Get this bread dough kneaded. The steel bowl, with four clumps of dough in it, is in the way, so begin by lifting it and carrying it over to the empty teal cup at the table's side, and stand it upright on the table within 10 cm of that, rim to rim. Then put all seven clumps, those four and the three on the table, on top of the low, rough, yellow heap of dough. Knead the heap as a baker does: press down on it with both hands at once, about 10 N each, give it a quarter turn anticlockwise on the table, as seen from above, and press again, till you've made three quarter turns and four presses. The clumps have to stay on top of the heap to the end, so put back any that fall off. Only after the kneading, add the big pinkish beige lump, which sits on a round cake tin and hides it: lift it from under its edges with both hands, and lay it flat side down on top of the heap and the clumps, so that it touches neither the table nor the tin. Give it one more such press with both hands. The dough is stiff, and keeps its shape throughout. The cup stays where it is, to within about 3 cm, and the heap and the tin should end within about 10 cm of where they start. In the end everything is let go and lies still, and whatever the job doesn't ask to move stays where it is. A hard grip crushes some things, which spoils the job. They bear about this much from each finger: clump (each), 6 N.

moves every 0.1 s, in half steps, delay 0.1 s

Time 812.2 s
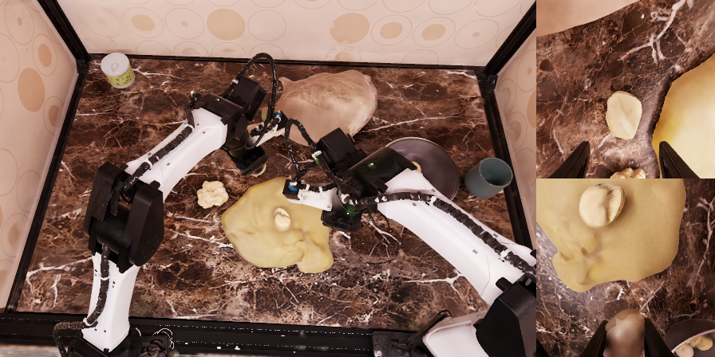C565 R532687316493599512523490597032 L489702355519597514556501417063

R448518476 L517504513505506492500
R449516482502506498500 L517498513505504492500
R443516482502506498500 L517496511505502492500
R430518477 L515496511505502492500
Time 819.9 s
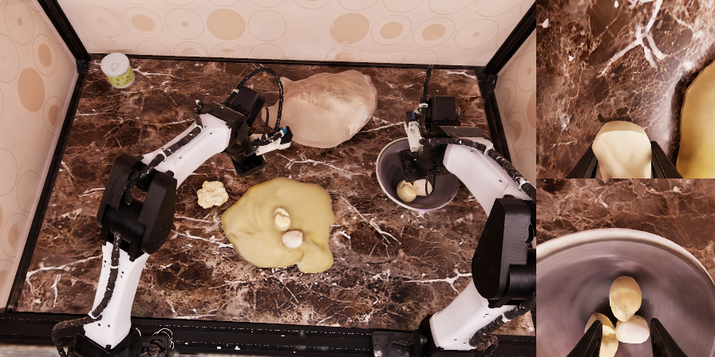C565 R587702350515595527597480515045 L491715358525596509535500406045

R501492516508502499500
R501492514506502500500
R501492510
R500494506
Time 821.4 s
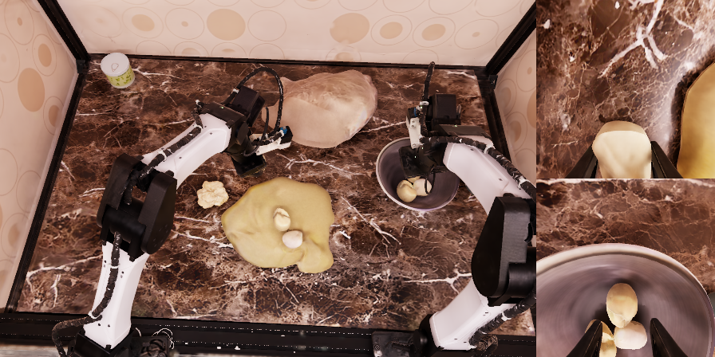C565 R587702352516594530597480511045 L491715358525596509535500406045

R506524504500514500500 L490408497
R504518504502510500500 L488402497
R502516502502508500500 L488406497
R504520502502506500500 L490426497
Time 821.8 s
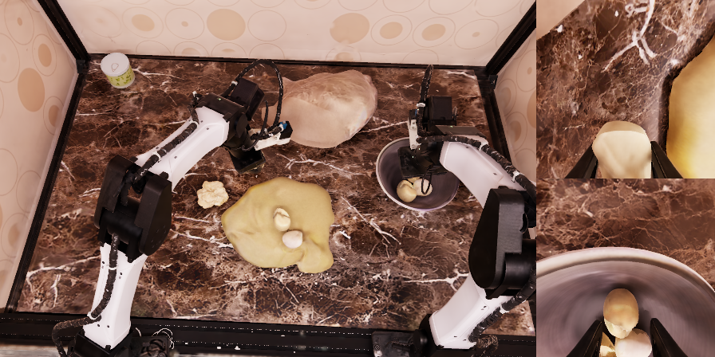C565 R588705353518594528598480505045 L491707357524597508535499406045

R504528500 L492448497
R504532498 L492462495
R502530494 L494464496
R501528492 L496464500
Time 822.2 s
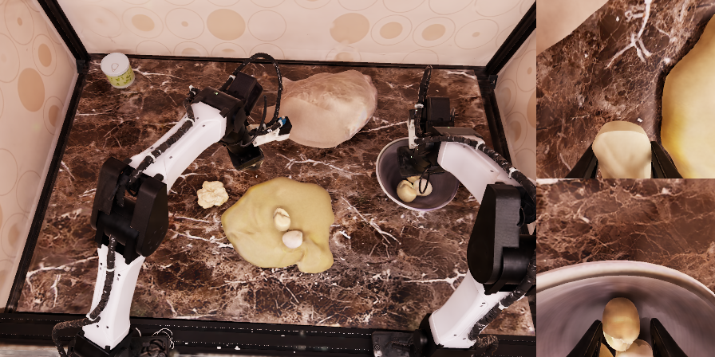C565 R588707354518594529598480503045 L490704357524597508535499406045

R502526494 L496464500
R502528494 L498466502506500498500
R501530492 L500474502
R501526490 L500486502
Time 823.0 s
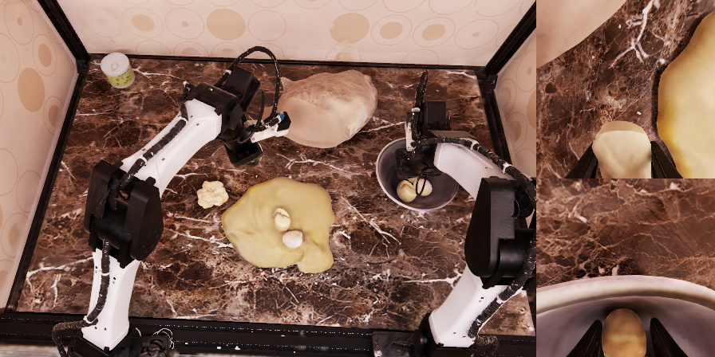C565 R588711355518594530598480503045 L489699357525596510535501406045

R501512488496500500494 L500506502
R501512488 L500506502
R501508492 L500506500
R502504496 L500506500
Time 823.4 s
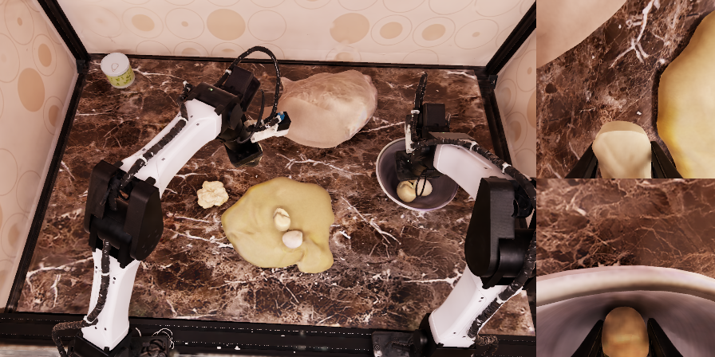C565 R588712354518594528598480503040 L489699357525596510535501406045

L500506500
L500506500
L500506500
R500500500500500500494 L500506500
R500500500500500500494 L500506500
L500506500
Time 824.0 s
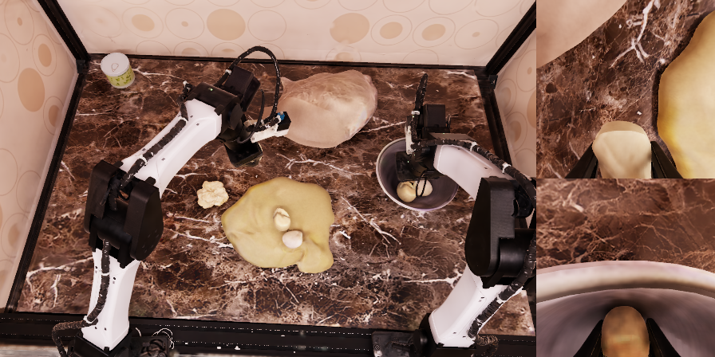C565 R589712353518594528598480503036 L489699357525596510535501406045

L500506500
L500504500
L500504500
L500506500
L500504500
L500504500
L500504500
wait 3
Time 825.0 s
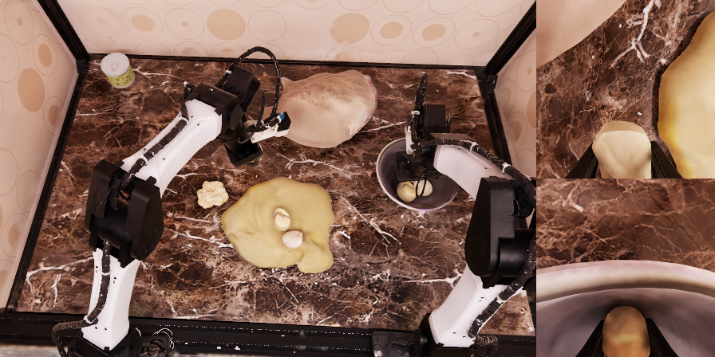C565 R589712353518594528598480503035 L489699357525596510535501406045

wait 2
R498478496 L521496478500496498500
R495456492 L543492457500494498500
R495454492 L541492457500494498500
R493432486 L556480442500494498500
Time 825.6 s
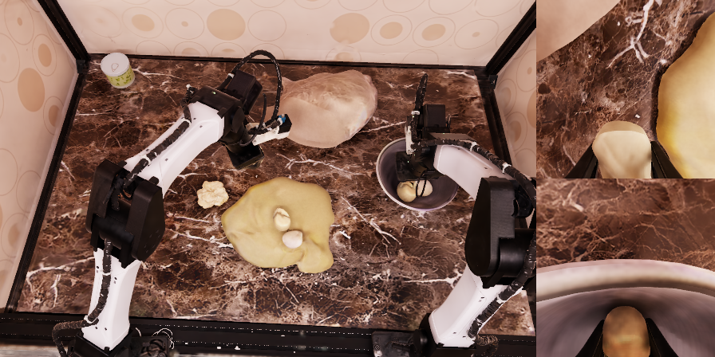C565 R589712353518594528598480503035 L491702355524597509536500407045

R493416482 L562462441506490496500
R492404478 L562454439506488496500
R494402470 L566456435506486496500
R491404463 L566460435506486496500
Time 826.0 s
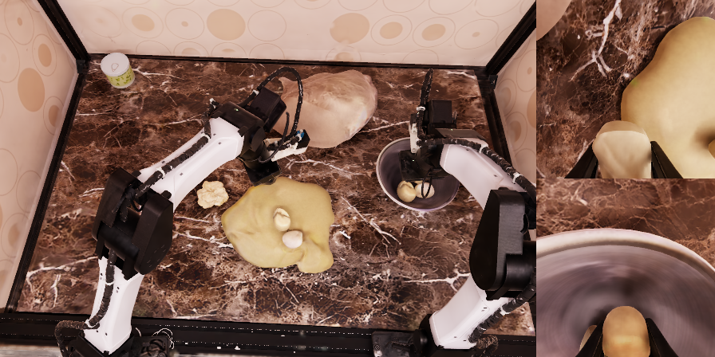C565 R588704350518595526598480503035 L500701346523597509537499407045

R491410459 L560466436504484496500
R492432471 L557466434504484496500
R491454485 L560466436504482496500
R492470495 L558464436504484496500
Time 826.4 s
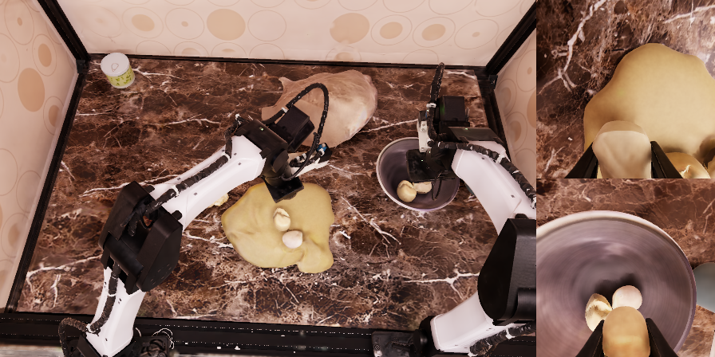C565 R588695345519595527598480502035 L511700336523597510541500409045

R492474499 L560468436504484496500
R492472503 L556468438504484496500
R492472505506500500500 L550468446506484496500
R494472506508500499500 L537484463506486496500
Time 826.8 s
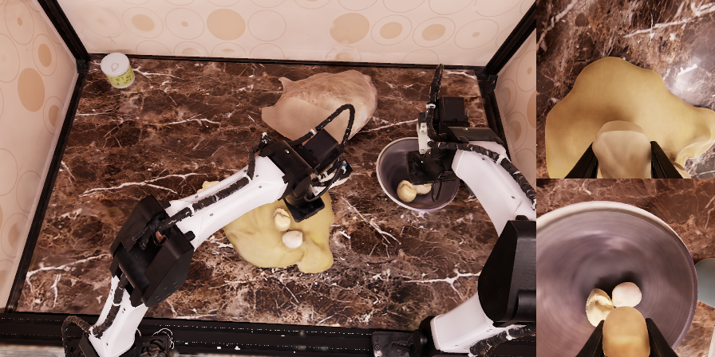C565 R588695343518595525598480503035 L520699325522597510545499411045

R497474508508500499500 L525496478506488494500
R500484504 L513500491506490494500
R500494502 L502510496504492496500
L500510496504494498500
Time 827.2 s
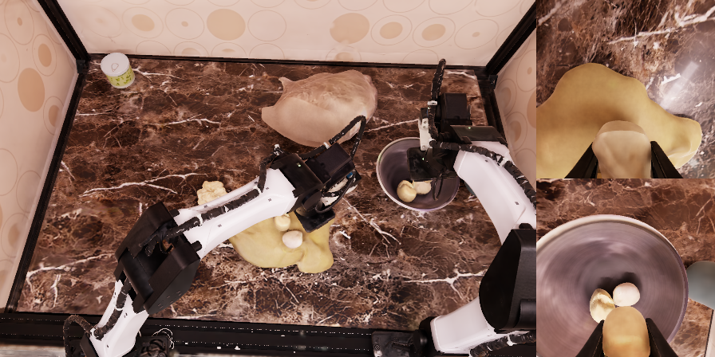C565 R587691344519594528598480502035 L524701322522597512549499413045

L500508498504496498500
L500504498
L498506496
L496510496
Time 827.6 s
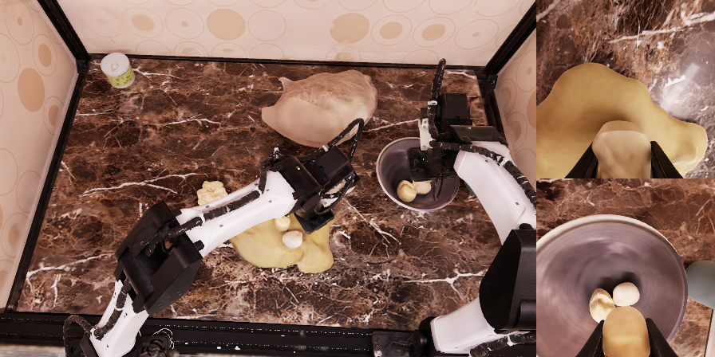C565 R587691344519594528598480502035 L524703322523597513550500413045

L494512496
L494510498
L496506500
hold
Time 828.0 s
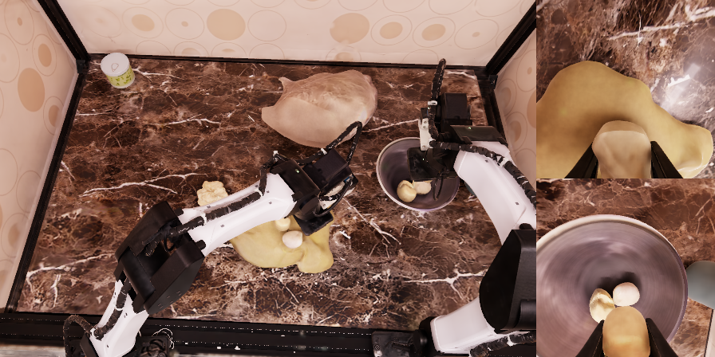C565 R587691344519594528598480502035 L524705322523597513550500413045

hold
L498500496
L496500494
L496498496
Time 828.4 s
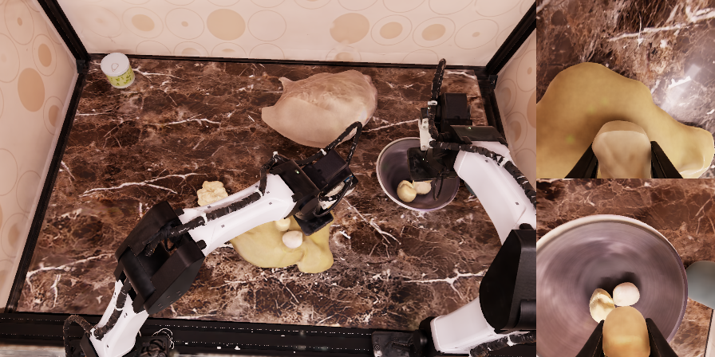C565 R587691344519594528598480502035 L524705322523596513550500413045

L494498496
L494496498
L494496498
L496496498
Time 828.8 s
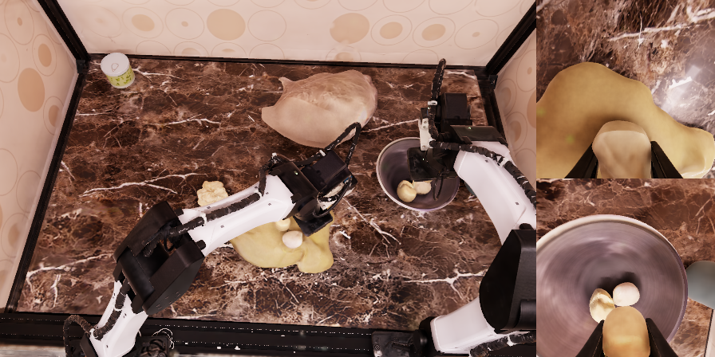C565 R587691344519594528598480502035 L524706322524596514550500414045

L494496498
L496496498
L496496498
L496498498
L498498498
hold
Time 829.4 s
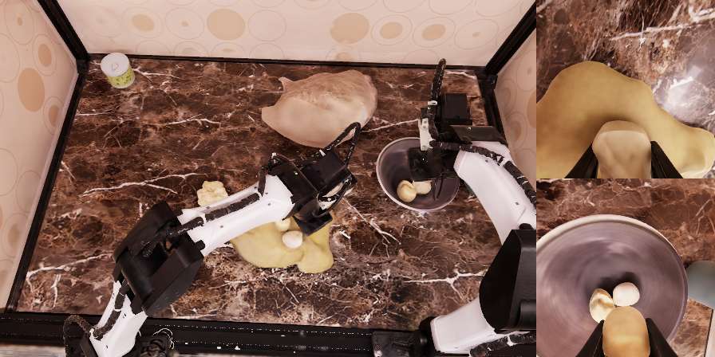C565 R587691344519594528598480502035 L523706322523596514551500414045

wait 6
L502498500
L502498500
hold
L502498500500502498510
L502498498500502498510
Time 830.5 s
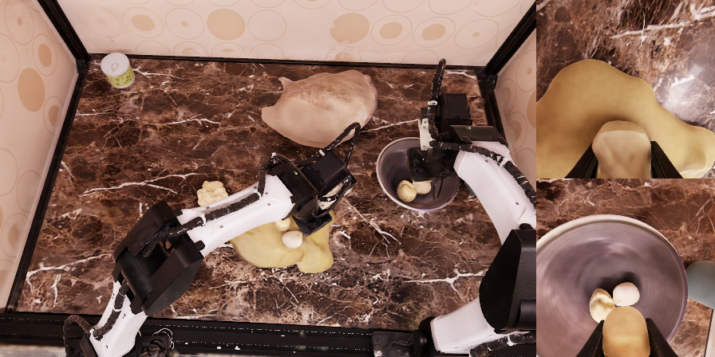C565 R587691344519594528598480502035 L523705322523596514551501414047

L502498500500500498506
hold
hold
hold
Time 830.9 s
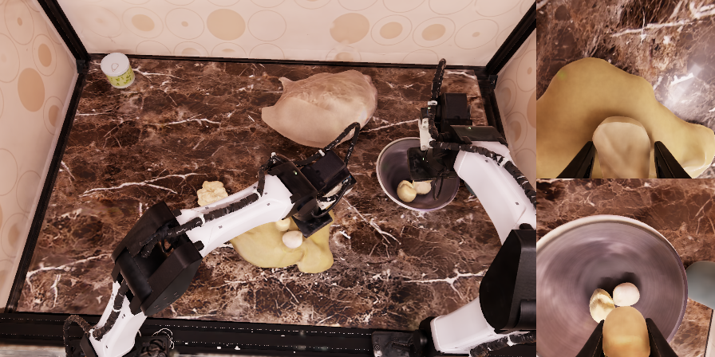C565 R587691344519594528598480502035 L523705322522596514551501414054

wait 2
L494472500502504500500
L486442501502506500500
L486440499502508500500
L469440508502508498500
L447450522500506498500
L430460529
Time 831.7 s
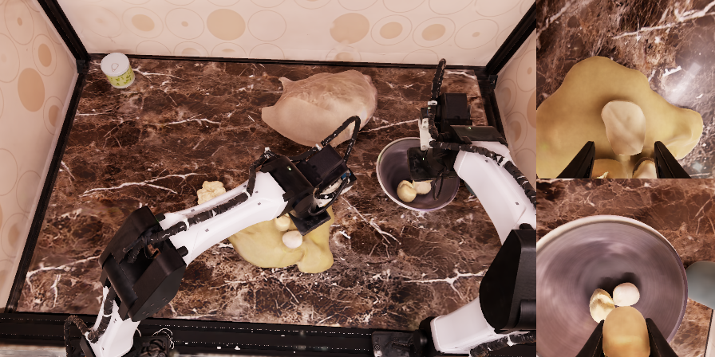C565 R587691344519594529598480502035 L520697322524596515548502412054

R477500490500504500500 L418476526496506502500
R452498477500508502500 L417490520496508502500
R438496468500510502500 L419498514494510502500
R433488461500516502500 L423504514494514502527
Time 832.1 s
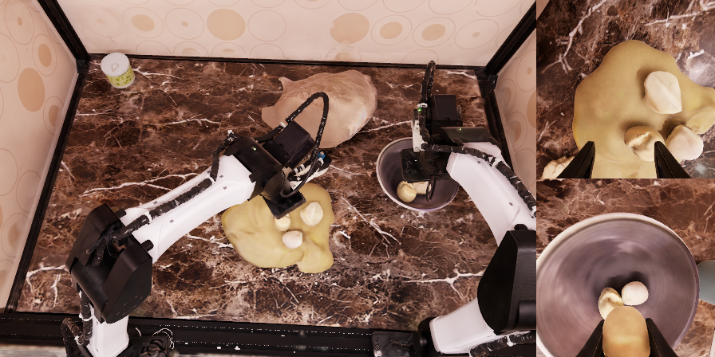C565 R582692343518594528598480503035 L507691328524596517549503413054

R435478455502520502500 L427506513494516502527
R432474453504522502500 L427512511492518503514
R457478457502520502500 L448512504492516501500
R459482457502522500500 L448516502492516501500
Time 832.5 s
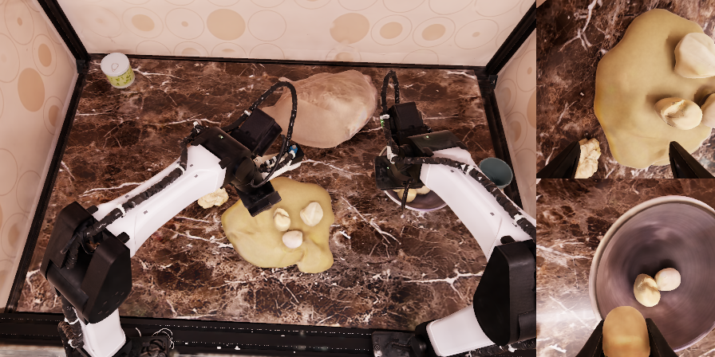C565 R568692338518595527598482500035 L494691332523596515545503411081

R455484455502524500500 L444518502494516500500
R438484450502522500500 L432522505494516500500
R455484459502520500500 L446516506496512498500
R461484461502524500500 L451516510498514496500
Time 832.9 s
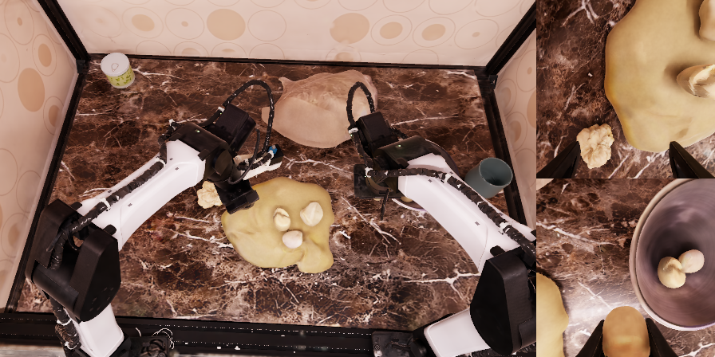C565 R557692333519595526598482495035 L483694334522597511541501409081

R457484461502528500500 L451516514500514494500
R441486458504528500500 L443520516500516494500
R454486469502524500500 L455516513500512494500
R458494471502528500500 L463516513500512494500
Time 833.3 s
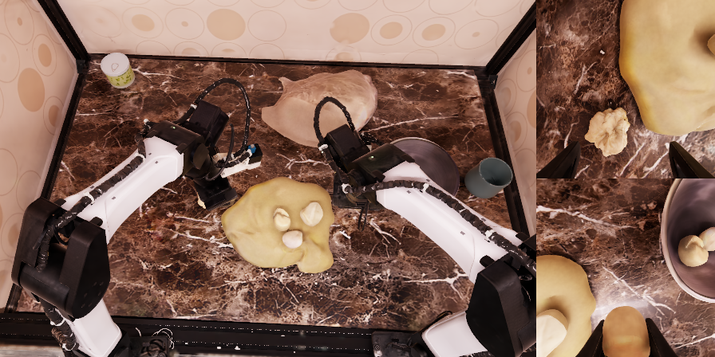C565 R547691327519595526598484487035 L473697336522597510538501408081

R456498469500530500500 L469516510500512494500
R441500462500530500500 L467518510500514494500
R454498469500526498500 L473516508500510494500
R458496471502526498500 L486520505498508494500
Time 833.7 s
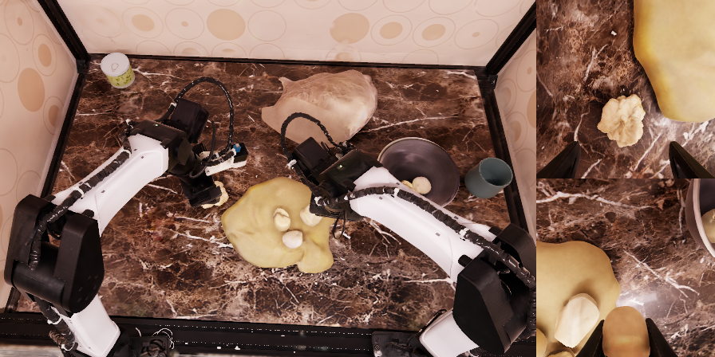C565 R536692322519595524597486479035 L466699339523597511535502406081

R456494469500526498500 L502522500498508494500
R441494464500524498500 L508526497498506494500
R456494471500520496500 L510526495496506494500
R458494469500522496500 L510522495496504494500
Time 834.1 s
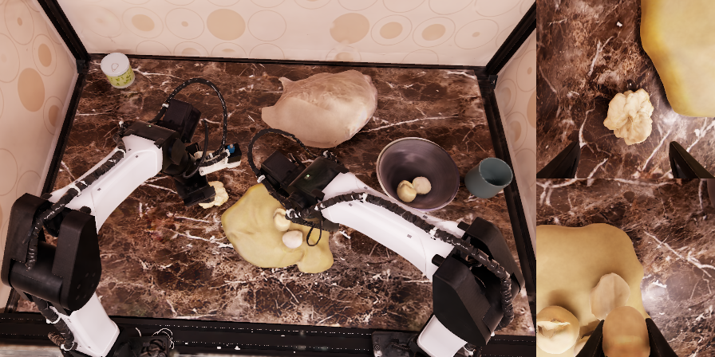C565 R525693318520595523595487471035 L464701339524596512533503406081

R455492465498522496500 L510516497494504494500
R441492460498522496500 L510516495494502496500
R459492465498518494500 L510516493492502497500
R461494465496520494500 L508516493492502497500
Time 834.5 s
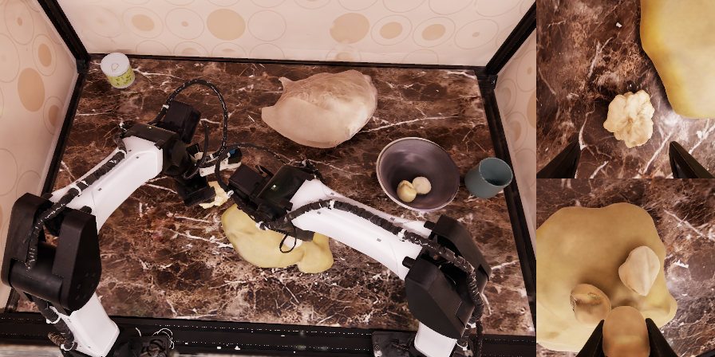C565 R514694313520595523593489465035 L464701340524596512532504405081

R461494463494520494500 L506516496494502496500
R447496460494520494500 L504512496494502498500
R463496463494516494500 L504506498
R480510469493516492500
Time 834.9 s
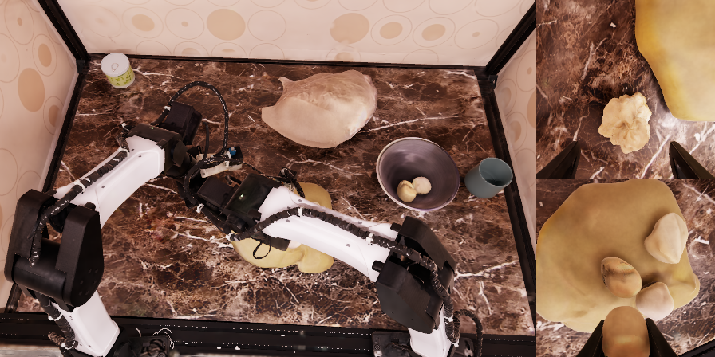C565 R502694309520596522591490459035 L465703339526596510531501405081

R496520476495516490500
R497524482495514492500 L500496504
R503526488495510492500 L500496504
R510520493498508494500 L500496504
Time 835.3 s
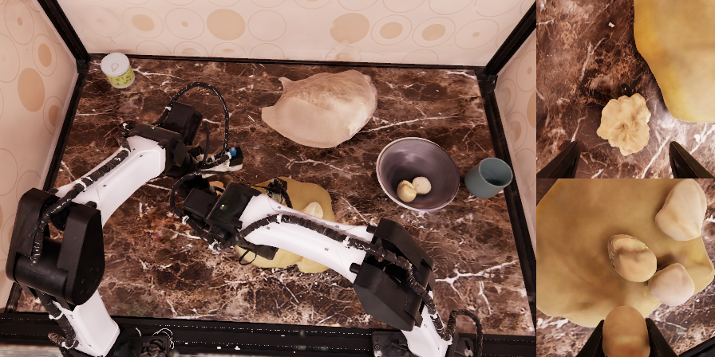C565 R499698306523596519588488455035 L465703339526596509531501405081

R512518499498506496500
R516516499498504494500
R518518499498504494500
R520518501498504494500
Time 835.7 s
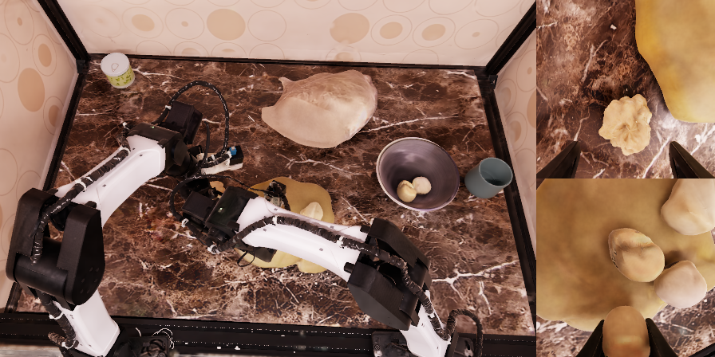C565 R498700306522596519588489453035 L465703339526596510531501405081

R522520500497504492500
R522520502497504492500
R520516503498504494500
R520512503495504492500
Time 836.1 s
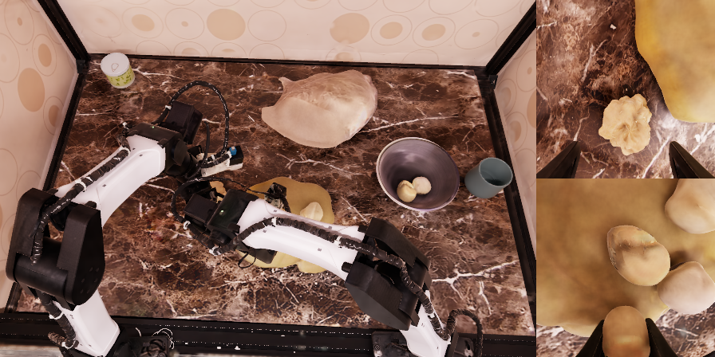C565 R498703306522596519588490453035 L465703339526596509531501405081

R520508501495502492500
R518504499495502492500
R518502499497502492500
R518502499495502492500
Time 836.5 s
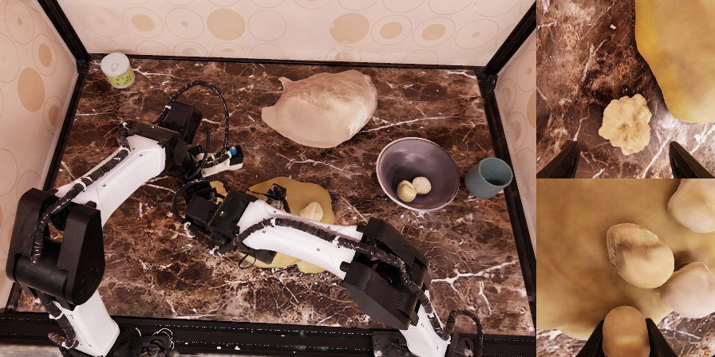C565 R498704306522596519588489453035 L465703339526596509531501405081

R518502499495502492500
R518502499497502492500
R512500497
R506498498
R504498498
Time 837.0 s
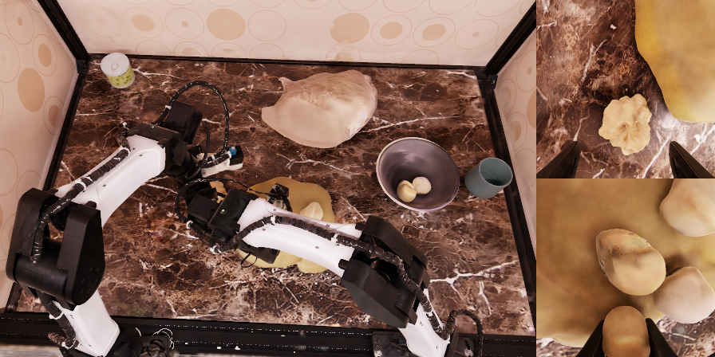C565 R500704306525595518587486453035 L465703339526596509531501405081

hold
hold
hold
hold
R500498502500500502510 L502512500500506500500
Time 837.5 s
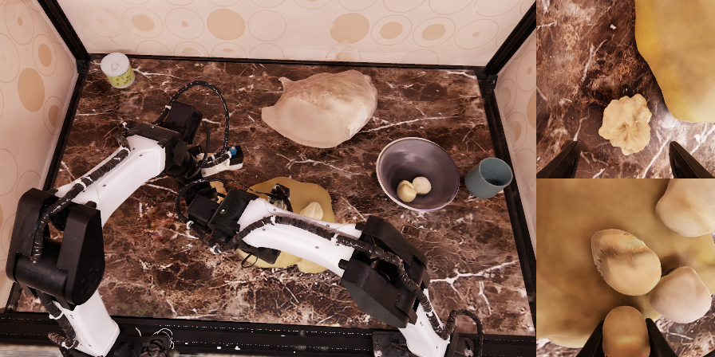C565 R501704306525595517587485453035 L465703339526596509531501405081

R500498502500500502510 L506522500500514500500
R500498502500500502506 L508532499500516500500
L508536499500514500500
R502468500500508502500 L508536501502510498500
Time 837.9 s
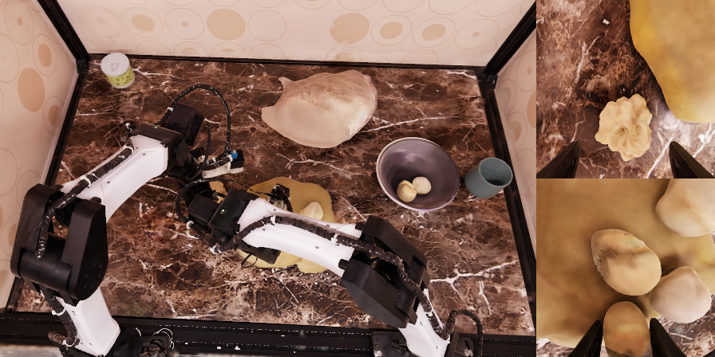C565 R501704306525595517587485453044 L465706339525596507527500404081

R504438500500516502500 L508538499502506498500
R504434502500518502500 L508536495
R529440512500522502500 L507536491
R561454518498526500500 L507534491
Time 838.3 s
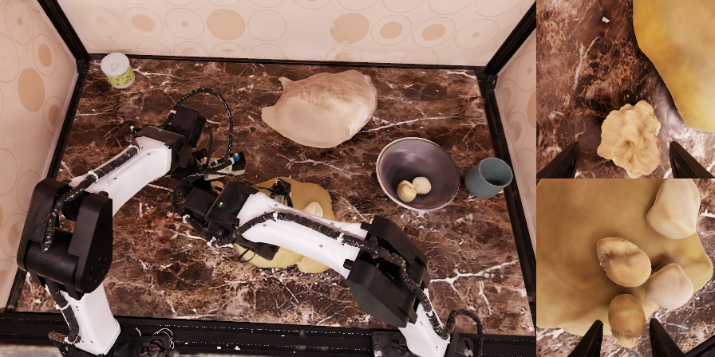C565 R500699307526595517584486448044 L465710341526596508524502403081

R582456524496530500500 L507534491
R586454526498530502500 L507530489
R582460524498528504500 L507522485
R580468522498526504500 L507516485
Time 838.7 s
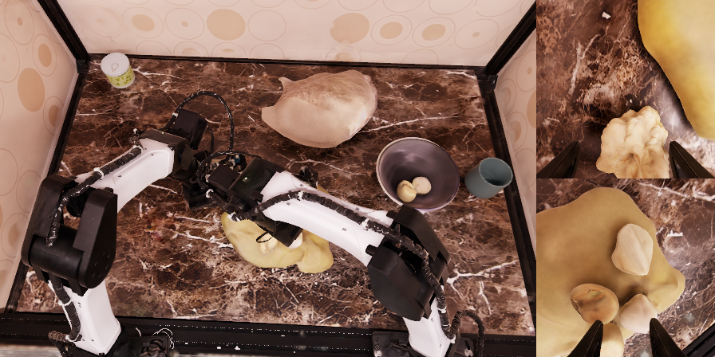C565 R513694312530595512575484436044 L466712341526596508524502403081

R555476512498518504500 L505514486
R555478514498518504500 L505514486
R561478518498522504500 L505514484
R574476521500524504500 L505512486
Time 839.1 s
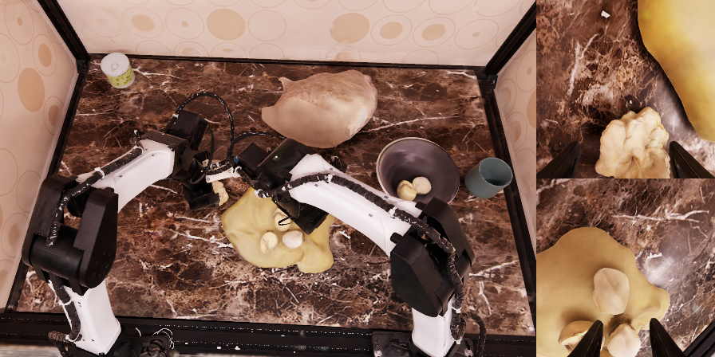C565 R523692317531595508567484427044 L466713341526596508524502403081

R555478516500520506500 L505506492
R555476516500520506500 L504502498500500498480
R559478518502522506500 L502500500500500498480
R572480521500526504500 L500500498498500498489
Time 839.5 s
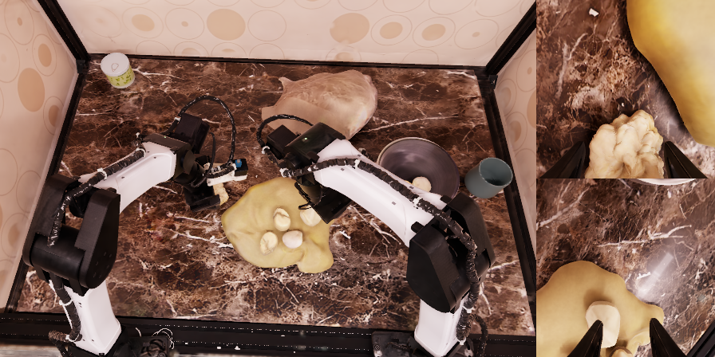C565 R534691321532595504556484419044 L466714340526596507523501403067

R557480514502520504500
R555482516502520506500
R559482516502520506500
R572484523502526506500
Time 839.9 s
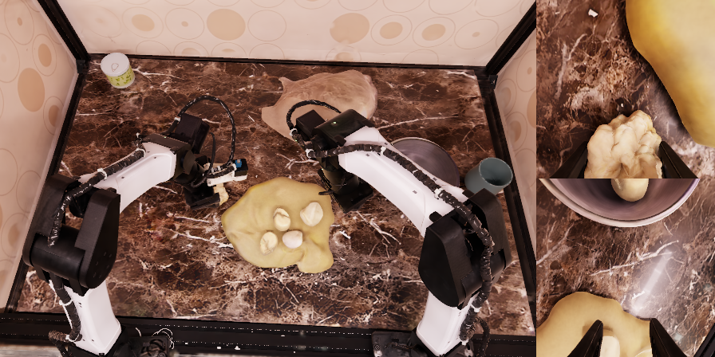C565 R545690325532595500545484412044 L467714340527596507523501403062

R555484518502520504500
R551488518502518504500 L498500500500498500494
R552492522502520504500 L498500502500498500494
R566494529502524504500
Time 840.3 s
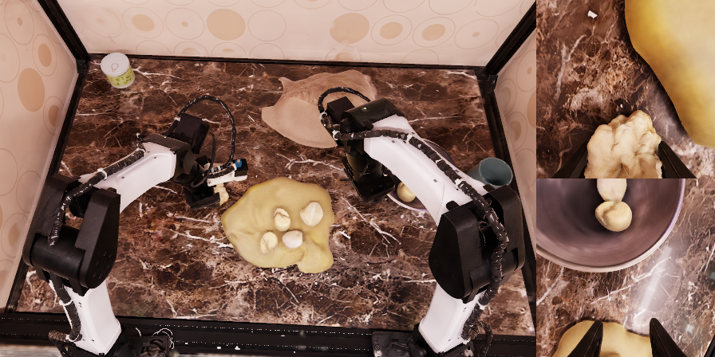C565 R555689329531595495532485407044 L467714339527596507523501403059

R552494524502520504500
R548502529502518504500
R550510530498516504500
R563518538496520502500
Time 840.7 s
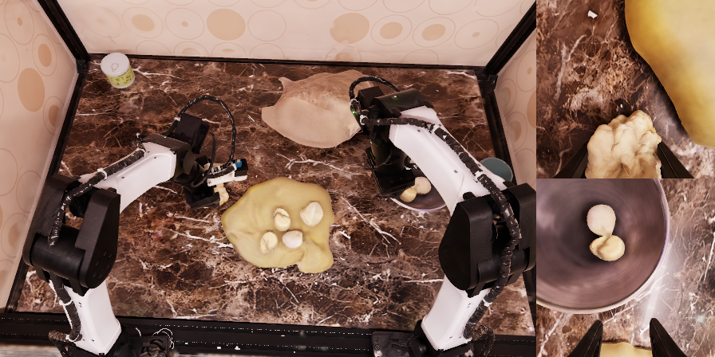C565 R566689333530595492519486403044 L467714339527596507523501403057

R548514533498516502500
R546518531498514502500
R548518533498514502500
R557522538498516502500
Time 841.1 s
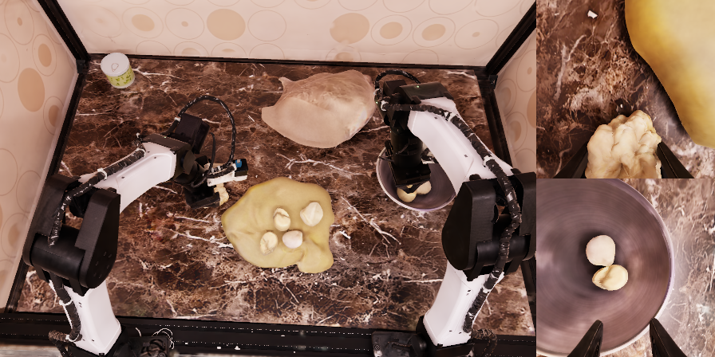C565 R576692337529595486508483402044 L467714339527596507523501403057

R550520530498516502500
R540518525498512502500
R530514522500510502500
R524514522500508502500
